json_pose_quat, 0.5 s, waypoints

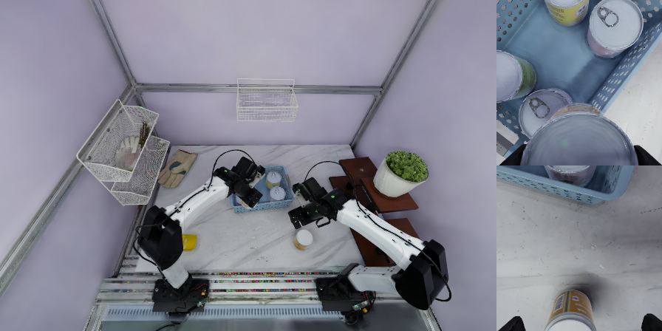R 236 -162 139, 29 10 -95, 40 -92 3, 87. L 322 48 161, 31 -31 -90, -71 -70 0, 75. Camera -122 68 892, 63 -2 -77, -1 -100 1
{"right": {"position": [0.236, -0.162, 0.139], "rotation": [0.018, -0.967, -0.203, -0.154], "gripper": 0.087}, "left": {"position": [0.322, 0.048, 0.161], "rotation": [0.087, 0.898, -0.377, 0.210], "gripper": 0.075}}

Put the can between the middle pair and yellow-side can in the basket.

{"right": {"position": [0.160, -0.184, 0.130], "rotation": [0.051, -0.935, -0.311, -0.161], "gripper": 0.088}, "left": {"position": [0.418, 0.005, 0.162], "rotation": [0.101, 0.891, -0.380, 0.227], "gripper": 0.061}}
